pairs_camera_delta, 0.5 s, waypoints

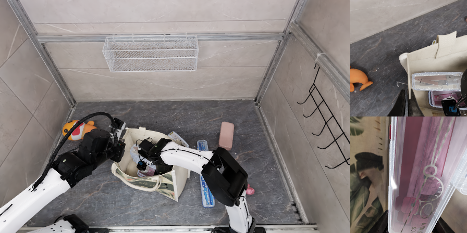R -44 275 855, 1 66 75, 30 -72 63, 55. L -212 99 771, 24 -19 95, 91 38 -16, 3. Camera 886, -1 -65 -76

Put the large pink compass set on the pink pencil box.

R: position x=-5 y=+1 z=-17 rotation rx=-6.4 ry=-7.1 rz=-2.1 grip=-7 | L: position x=+0 y=+0 z=+0 rotation rx=-0.1 ry=+0.0 rz=+0.1 grip=-3
